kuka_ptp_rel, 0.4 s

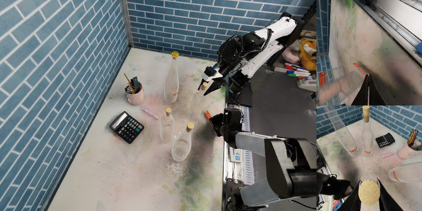R joints 43 56 50 -35 -6 -6, 216 -85 231, 49 59 -64, 78 -63 2, 32. L joints -74 96 34 15 -5 65, 118 -62 33, 27 -64 -72, -57 49 -66, 3. Camera 307 383 795, 13 -52 -85, -97 -24 0

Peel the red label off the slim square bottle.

R: GRIP(0.0)
L: PTP_REL {A1 0.03, A2 -0.15, A3 0.03, A4 -0.19, A5 0.05, A6 0.01}
L: GRIP(0.0)
